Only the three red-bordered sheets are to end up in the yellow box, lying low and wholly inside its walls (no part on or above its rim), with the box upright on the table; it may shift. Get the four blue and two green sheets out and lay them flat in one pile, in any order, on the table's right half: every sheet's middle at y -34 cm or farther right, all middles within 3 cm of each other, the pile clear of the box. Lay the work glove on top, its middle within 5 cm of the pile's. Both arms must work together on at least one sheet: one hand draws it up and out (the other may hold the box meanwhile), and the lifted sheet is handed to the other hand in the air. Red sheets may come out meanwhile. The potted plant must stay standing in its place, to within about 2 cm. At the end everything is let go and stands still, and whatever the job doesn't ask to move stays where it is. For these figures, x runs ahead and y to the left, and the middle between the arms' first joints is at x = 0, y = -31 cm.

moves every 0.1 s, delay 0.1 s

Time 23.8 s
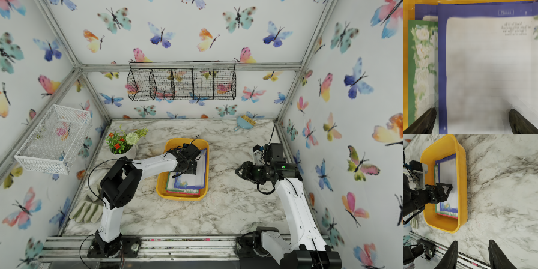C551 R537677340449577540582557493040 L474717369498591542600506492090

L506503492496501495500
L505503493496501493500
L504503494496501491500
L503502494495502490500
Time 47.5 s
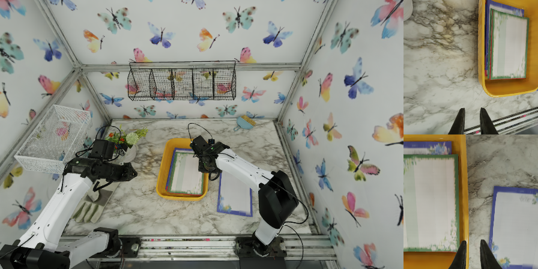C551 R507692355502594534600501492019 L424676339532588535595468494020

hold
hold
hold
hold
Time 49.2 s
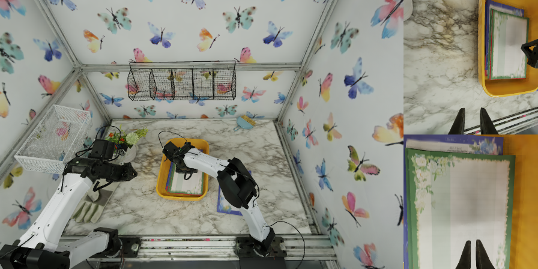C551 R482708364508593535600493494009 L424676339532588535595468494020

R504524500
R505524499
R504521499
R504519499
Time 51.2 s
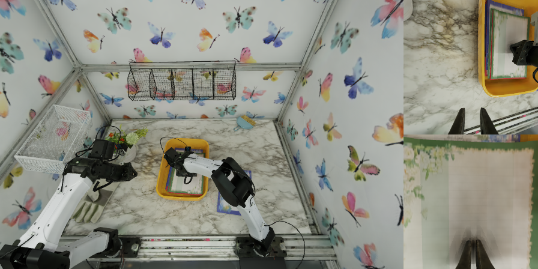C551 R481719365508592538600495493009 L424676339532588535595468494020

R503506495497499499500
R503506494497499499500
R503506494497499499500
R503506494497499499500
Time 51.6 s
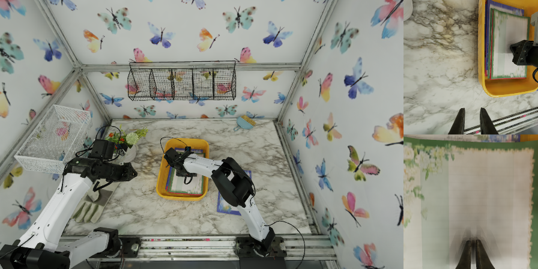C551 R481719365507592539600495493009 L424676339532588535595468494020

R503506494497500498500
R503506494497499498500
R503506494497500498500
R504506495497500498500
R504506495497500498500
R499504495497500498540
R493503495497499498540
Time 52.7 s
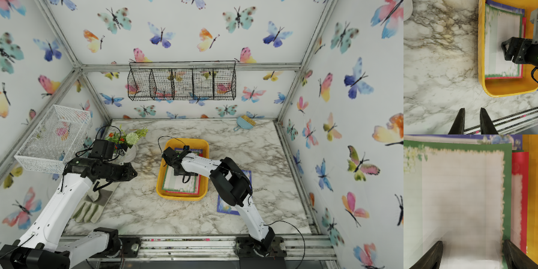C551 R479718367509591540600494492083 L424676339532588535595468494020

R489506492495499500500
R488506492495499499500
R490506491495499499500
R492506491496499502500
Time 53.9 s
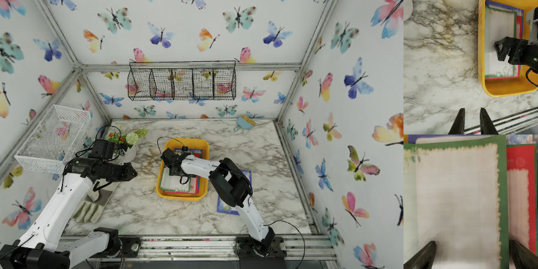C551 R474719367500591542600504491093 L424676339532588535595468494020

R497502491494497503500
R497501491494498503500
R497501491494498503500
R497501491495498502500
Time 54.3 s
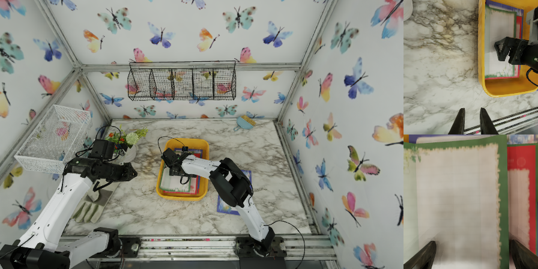C551 R474719366499591541600504492093 L424676339532588535595468494020

R497501492495498502500
R498502493496499502500
R499502495
R499502497
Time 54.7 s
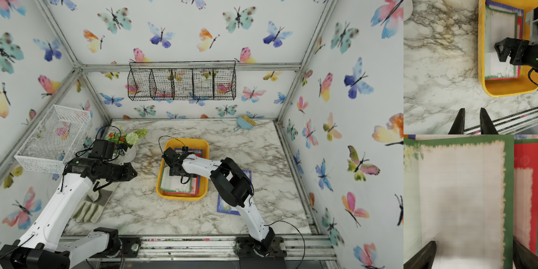C551 R474719366497592539600505493093 L424676339532588535595468494020

R499502498
R499502498
R499502499
R499502499
R499502499
R499501499
R499501499
R499502499
R499502499
hold
R500501499500501502460
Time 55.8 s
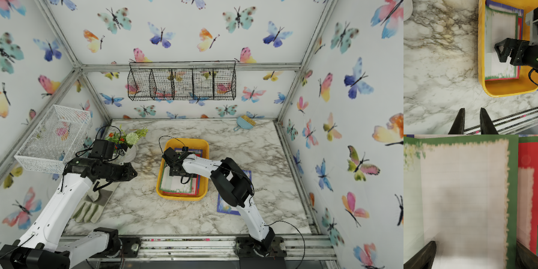C551 R474719365497593538600506494093 L424676339532588535595468494020

R500501499500501503460
R499503499500500504460
R497503502501500504460
R497502503502501504460
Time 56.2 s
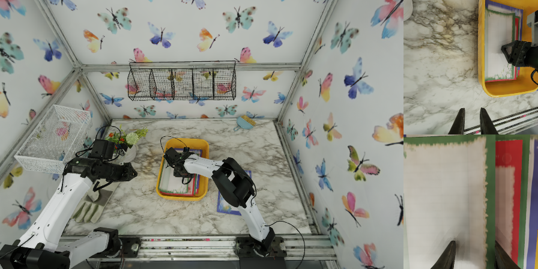C551 R475719364495593536600507493035 L424676339532588535595468494020

R498501504502501503475
R503497504503501501492
R504495503
R505491503502501502500
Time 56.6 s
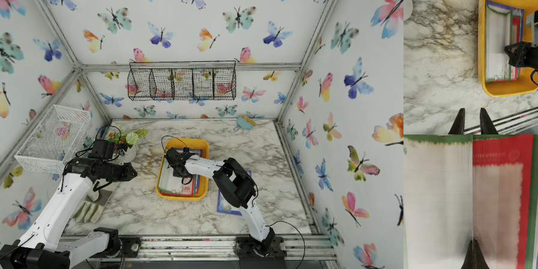C551 R474719364490593536599513494001 L424676339532588535595468494020

R505488503502501502500
R507483504502501504500
R507480505503501505500
R511465506504502512500
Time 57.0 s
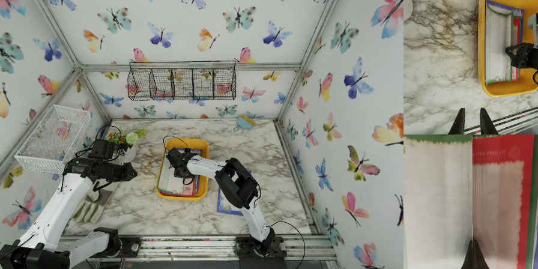C551 R475719362487593534599515494001 L424676339532588535595468494020

R514451509506502518500
R515438511508502524500
R511428517512502528500
R506425519514502531500
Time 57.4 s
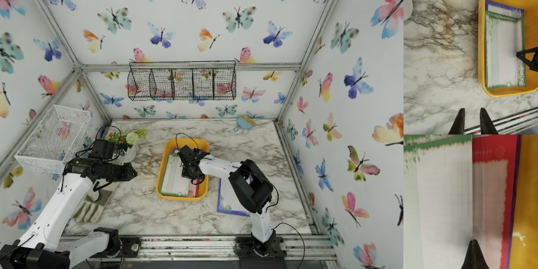C551 R483713357476593527596528490001 L424676339532588535595468494020

R504426518515502531500
R505428517515502531500
R506429516514502531500
R507427515514502531500
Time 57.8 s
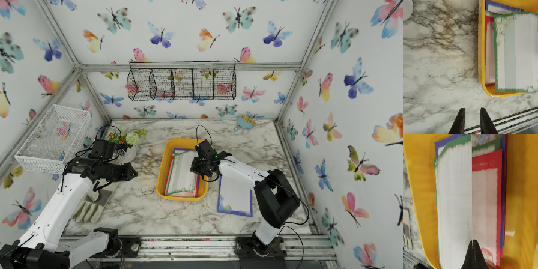C551 R489698356452583530584553488001 L424676339532588535595468494020

R509426515514503531500
R509425513514503531500
R511425512514503531500
R505439513514503523500
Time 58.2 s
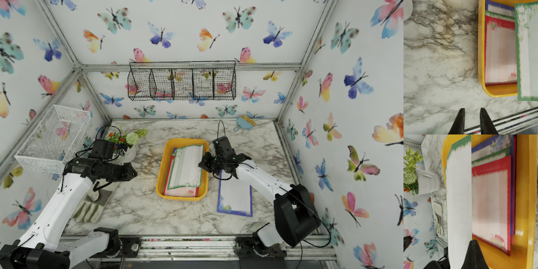C551 R495685356433566533566574487001 L424676339532588535595468494020

R499453514514502515500
R495464515513502508500
R496470515512503505500
R498472516513504504500
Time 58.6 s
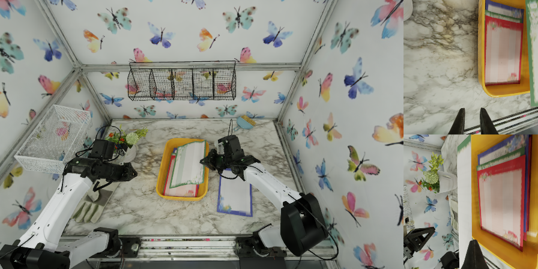C551 R496678355424556533556582487001 L424676339532588535595468494020

R499472517513504503500
R499474516512504503500
R500477514511504502500
R500482511508503502500
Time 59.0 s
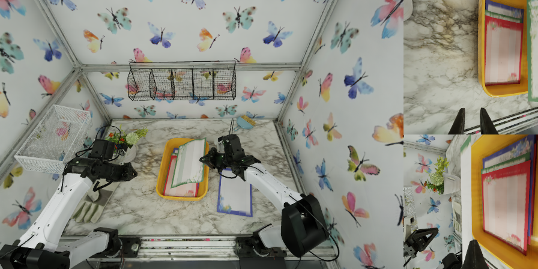C551 R496675357424553537554584491001 L424676339532588535595468494020

R499487508506502501500
R499494504
hold
hold
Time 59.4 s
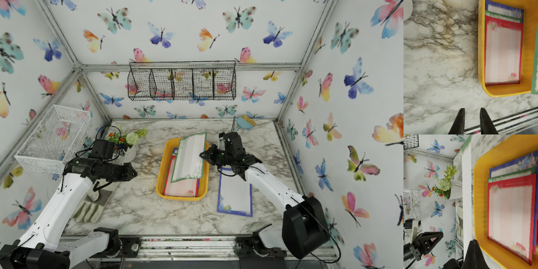C551 R495671360424549542553585495001 L424676339532588535595468494020

R500502498
R500502498
R500502499
R500501499
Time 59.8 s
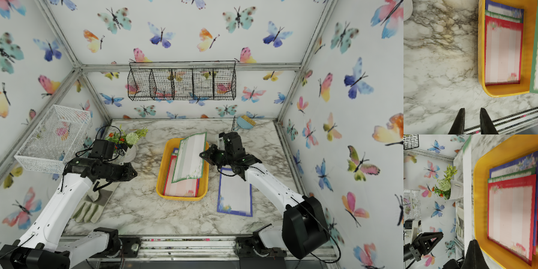C551 R495671360424549543553585495001 L424676339532588535595468494020

R500501499
R500501499
hold
hold
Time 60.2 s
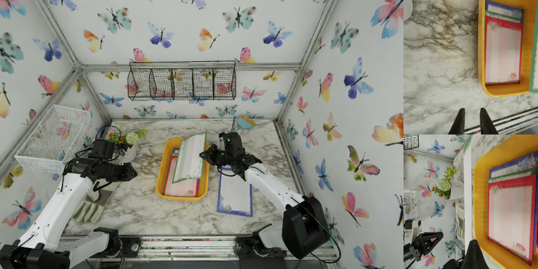C551 R495671360424549543553585495001 L424676339532588535595468494020

hold
hold
hold
hold
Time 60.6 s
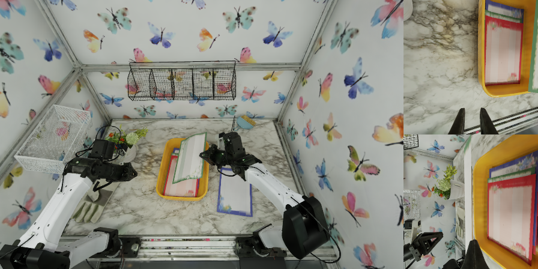C551 R495671360424550543553585495001 L424676339532588535595468494020

hold
hold
hold
hold
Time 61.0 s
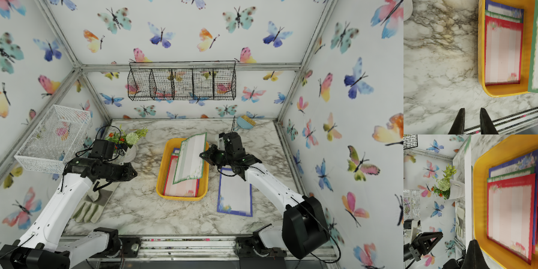C551 R496671360424550542553585495001 L424676339532588535595468494020

R514501494 L500500500500500500491
R528502488500501501500 L500500500500500500491
R539503482 L500500500500500500494
R532508484499501500500
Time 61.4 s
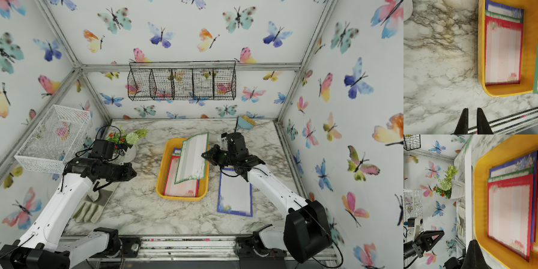C551 R500669358424548544551586495001 L424676339532588535595468494012

R529512482
R531516481497499499500
R538517477497500499500
R530513481
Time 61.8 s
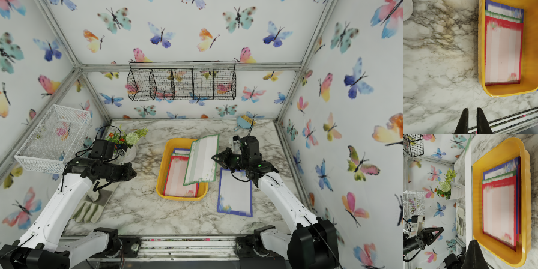C551 R511669355425547546550586494001 L424676339532588535595468494012

R527513479
R530515478497498500500
R537517475496499500500
R527515479496498500500
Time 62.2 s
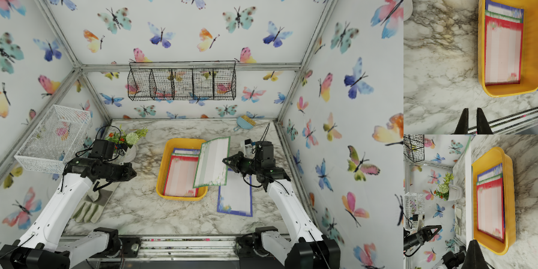C551 R523669351427546550550586493001 L424676339532588535595468494012

R523518477497496501500 L511504505500499502500
R525524477497496501500 L522507510501499505500
R533527476497498502500 L531511516501499507500
R520522479497497501500 L519508515502497506500
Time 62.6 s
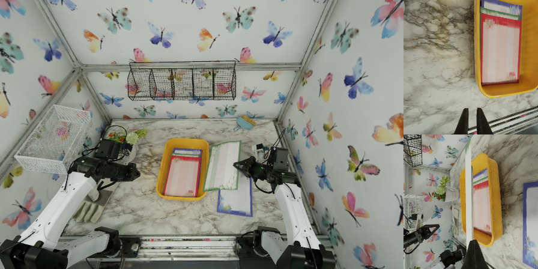C551 R534672347428547552550586491001 L430677339532589533595470491012

R510529481497494501500 L515507519503494506500
R506540484497493501500 L517506520503494507500
R511550486496495501500 L526508521503496508500
R509539489497497501500 L519507517503496507500
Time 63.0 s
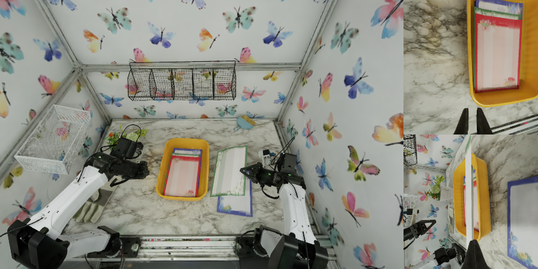C551 R540679344429548551551585491001 L438680343527591533596475491012

R508535490499496499500 L517507517503495507500
R510536491500496498500 L519507518504495508500
R514544491498497497500 L526509521503496509500
R517547490498497495500 L530513521503496509500
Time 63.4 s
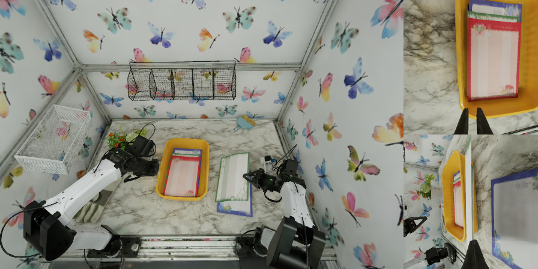C551 R545690342429551549553584490001 L447682347521592534598481491012

R519546491499497491500 L530513523503495510500
R519542491499498489500 L526511521504495509500
R516542490498497488500 L526511521504495510500
R514540490498498489500 L522511518503495510500
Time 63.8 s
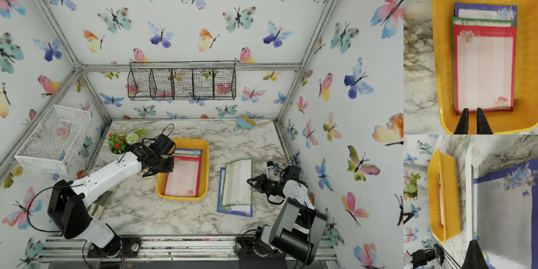C551 R552701342433556549559580490001 L459686353514593534599489491012

R512538490497498491500 L520510517503496510500
R509532490497499493500 L512510511501496509500
R507528490497499494500 L501508505501497507500
R505526490496499495500 L495505501500497506500
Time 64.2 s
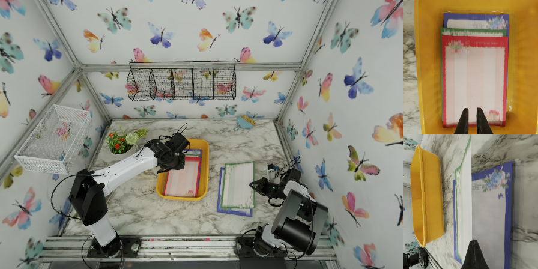C551 R556709341438562548567574491001 L468688358509593537599494492012

R503526489495499496500 L492504499500497505500
R502524489495499497500 L493504499500498505500
R501522488495500497500 L493505499500498505500
R500520488495500498500 L494504499500499505500
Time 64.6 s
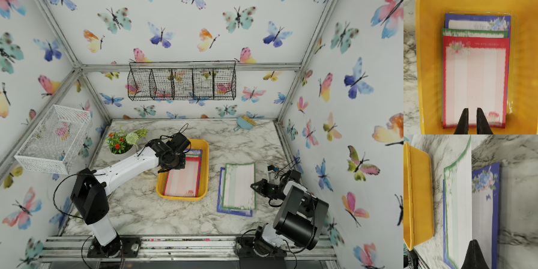C551 R558714341441565548571570491001 L468688358507593537600495493012

R499520488495500498500 L495504499500499504500
R499521488495500499500 L496504499
R499519488495500499500 L498502500
R498515488495500500500 L499502500
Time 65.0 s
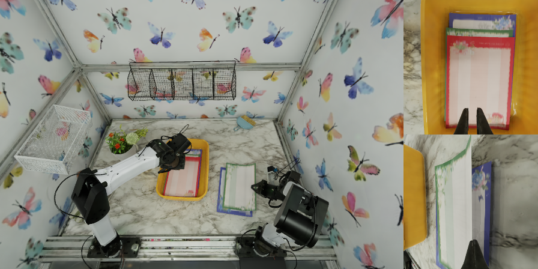C551 R559717341444567548573568491001 L467689358504593537600498494012

R497512488495500501500 L499502499
R496511488495500502500
R495511488495500502500
R495511488495500502500
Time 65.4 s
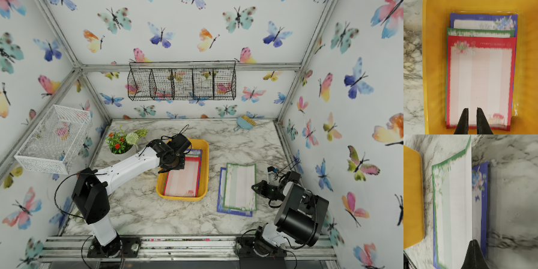C551 R560717341444568548574567491001 L467689358503593538600499494012

R495509489495500502500
R497506493497500501500
R499503496
R499501497
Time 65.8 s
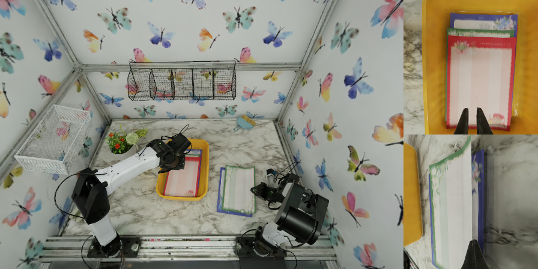C551 R559720339444569546573567489001 L467689358503593538600499494012

hold
hold
hold
hold
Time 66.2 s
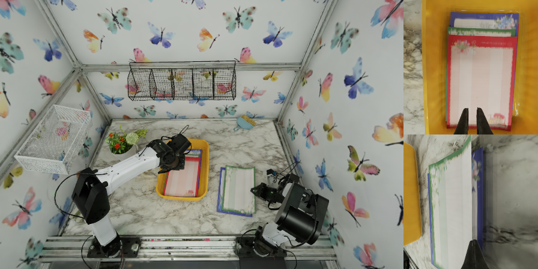C551 R559720339444569545573567489001 L466690358503593537600499494012

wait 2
R500500500500500500520 L504514499500501502500
R500500500500500500520 L507528498501502504500
R500500500500500500514 L508535498501503506500
R509492499 L507541501501502505500
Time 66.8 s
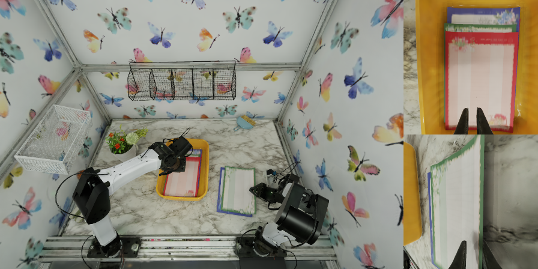C551 R559720339444569545573567488019 L467694356502593536600501492012

R518484498 L505542505502501504500
R518483500 L503529506503500502500
R512473501501498493500 L504529507503500501500
R503465498498497488500 L504529508504499499500
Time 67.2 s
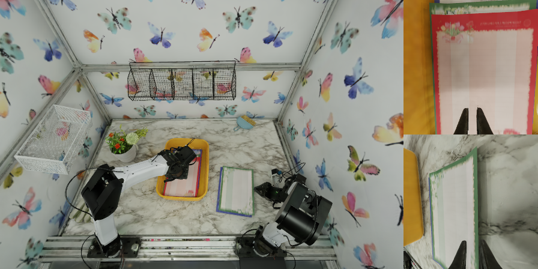C551 R564717338445570546573567487019 L468707355498594535599506490012

R501468498498498489500 L503525507503499500500
R501464501498500486500 L502520505
R499466498494502485500 L503512506
R498472498494502488500 L502507506
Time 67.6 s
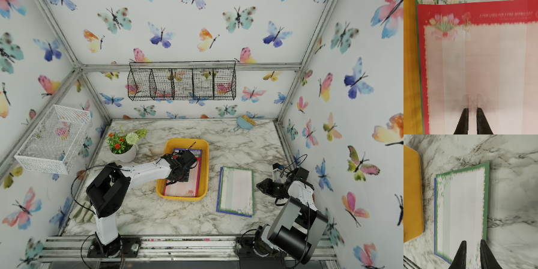C551 R564707338454576545582556490019 L469714356498593536599506490012

R494468501494503485500 L500510504
R487470501492503484500 L499512503
R487476502493503487500 L498511502
R485478504494505487500 L498511502
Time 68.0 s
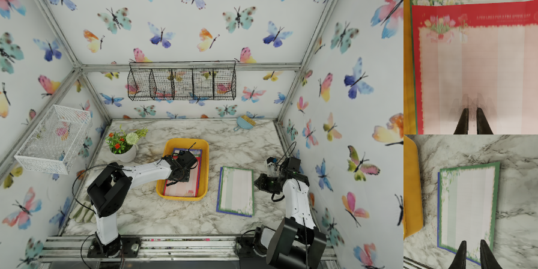C551 R559697338464585539590542492019 L469716356499593537599505490012

R482484504492507487500 L499510503
R475482505492505486500 L499511503
R486483507496507490500 L498510502
R493487508496509491500 L498507502
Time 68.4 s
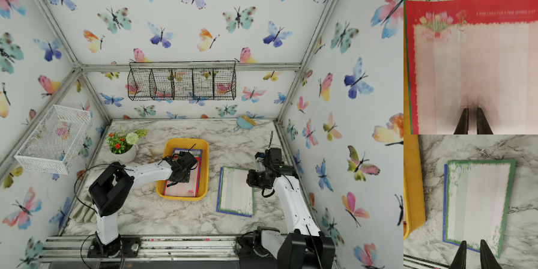C551 R549692338473591531595530494019 L470718356499593537599505490012

R494491507496509492500 L498505502
R488490507497506492500 L498505501
R489489508499505493500 L497505501
R493489508500506494500 L497505501
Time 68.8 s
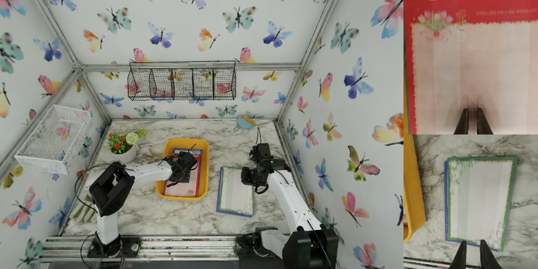C551 R545691338481595526597522490019 L470718357499593538599505490012

R495490509500506495500 L497505500
R495490508500505496500 L498505500
R494490508501504496500 L498504499
R493490508501503496500 L498504498
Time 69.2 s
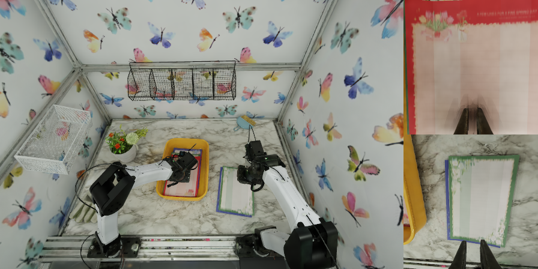C551 R543690339486596523598517488019 L470718357499592539599505491012

R494491508501503497500 L498504497
R497492509502504498500 L498504497
R499493508503504499500 L498504497
R500493507503503499500 L498504498
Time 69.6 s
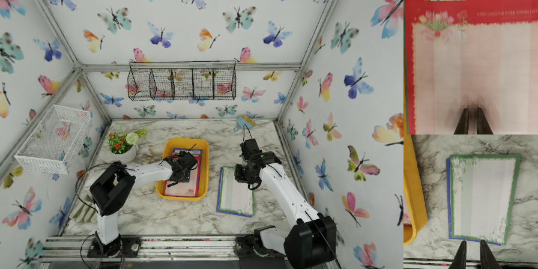C551 R541689339488597521598515488019 L470718358498592539599505491012

R499493508503503499500 L499503498
R499493508503502499500 L499503498
R499492508504502499500 L499503498
R499494507503502500500 L499503498
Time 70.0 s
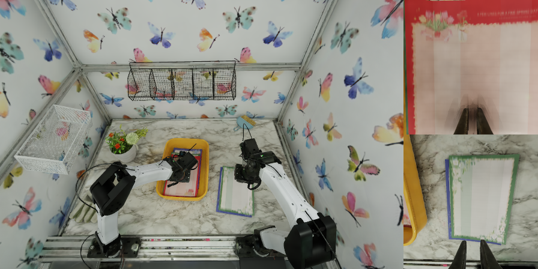C551 R541688339489597522598514487019 L470718358498592540599505491012

R500496505 L499503498
R500498504 L499503498
R500499503 L499503498
R500500502 L499503498
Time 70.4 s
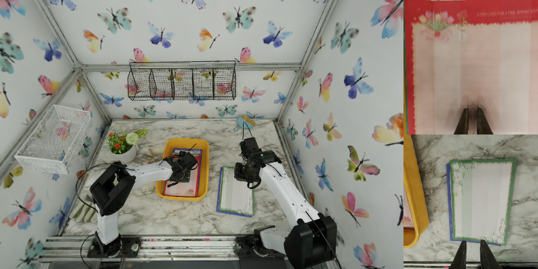C551 R541687340489597524598514486019 L470718358498592540599505491012

L499503498
L499503498
L499503498
L499503498
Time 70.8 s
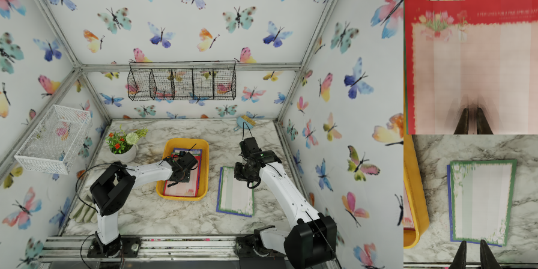C551 R541687341489596524598514486019 L470718358498592540599505491012

L499503498
L499503498
L503503498498500500540
L506502498499500500540
L509503496498501500540
